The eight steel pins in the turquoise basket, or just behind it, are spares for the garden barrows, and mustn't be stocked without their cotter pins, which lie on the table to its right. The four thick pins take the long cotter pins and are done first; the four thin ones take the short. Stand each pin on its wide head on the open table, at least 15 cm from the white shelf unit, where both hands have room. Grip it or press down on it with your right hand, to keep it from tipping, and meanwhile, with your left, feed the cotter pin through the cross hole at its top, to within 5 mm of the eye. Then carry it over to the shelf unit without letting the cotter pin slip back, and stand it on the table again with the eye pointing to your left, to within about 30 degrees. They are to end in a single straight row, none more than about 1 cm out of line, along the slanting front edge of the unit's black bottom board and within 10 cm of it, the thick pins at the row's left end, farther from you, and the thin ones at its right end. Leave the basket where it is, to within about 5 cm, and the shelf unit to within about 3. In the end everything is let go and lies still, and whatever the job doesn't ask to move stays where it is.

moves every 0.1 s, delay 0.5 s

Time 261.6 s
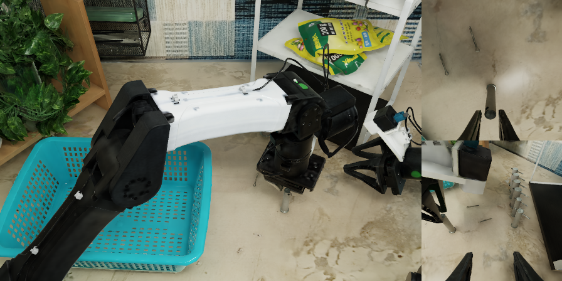C546 R566655385422538549551496586049 L534660374507598516589502454023

R444527462500473506500 L490549505487493506500
R451534466501472507500 L493539501490494503500
R468535478501477507500 L497514501495495499500
R479530485503482506500 L501500503499496497500
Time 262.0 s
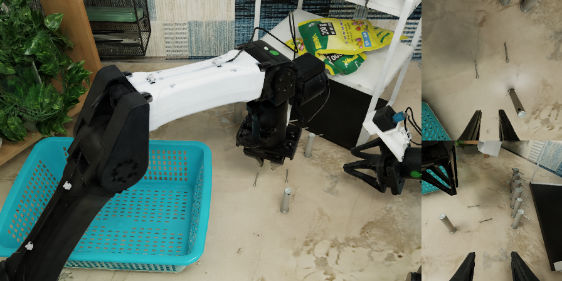C546 R564655385421538547549495587044 L525657386506599514594499466023

R489513494506489505500 L502495503500497497500
R493503497505493505500 L501495502500497497500
R493498495503496504500 L500495501499497498500
R493499494500497504500 L500494501499497498500
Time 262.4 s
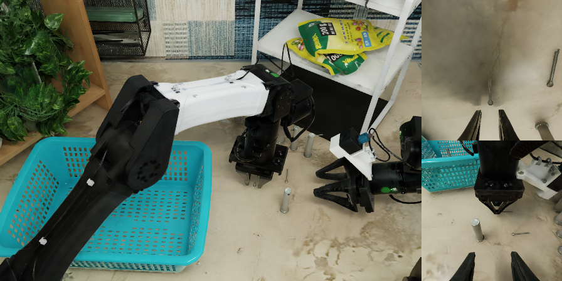C546 R547666375409537521522500598044 L520676388495600502595505470023

R494500492498498504500 L500492502499497497500
R494500493498498504500 L500492502499497497500
R495500493498498504500 L501492502500497498500
R496501494497499503500 L501493502500497498500
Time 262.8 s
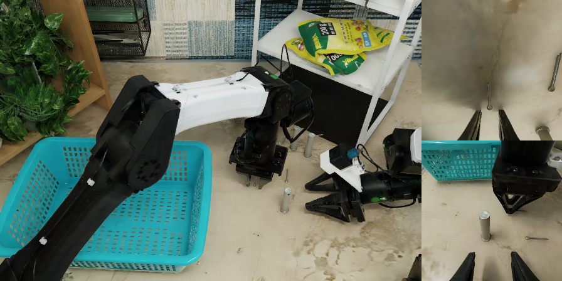C546 R546670375408535516515494599044 L521677388496600502595504470023

R498501495 L500493502
R499501496 L501493502
R500501498 L501493501
L501493501
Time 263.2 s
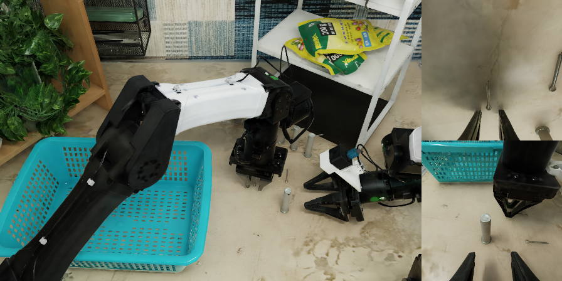C546 R545669375407533515514494599044 L521677387497600501596503471023

L501493501
L501493501
L501493501
L501494501
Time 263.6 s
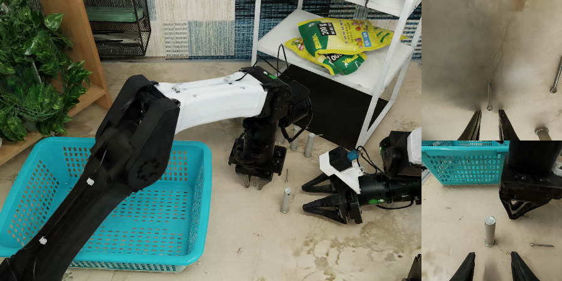C546 R544669374406531514513495599044 L521677388497600500596503473023

L501494501
L501496500
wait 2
L499502500
L499502500
L499502500
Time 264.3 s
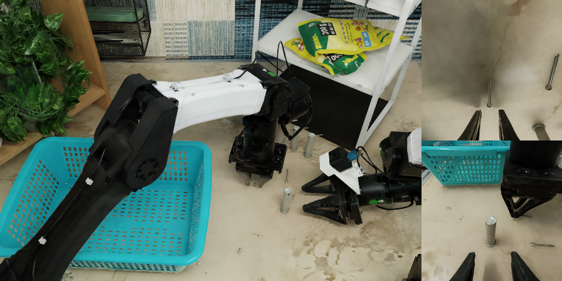C546 R544670374406531514513495599044 L521675388498600501596502474023

L500502499
L500502499
L499504499
L498507498
L498509498
L498510498
L500509500
L501508501
L502507501
L502507501
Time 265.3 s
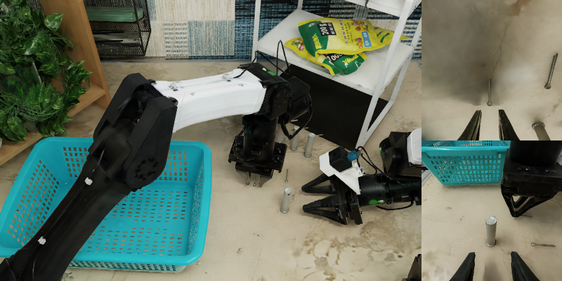C546 R544670374406531514513496599044 L521675388498600501596502474023

L501505501
L501505501
L501505500
L500505500
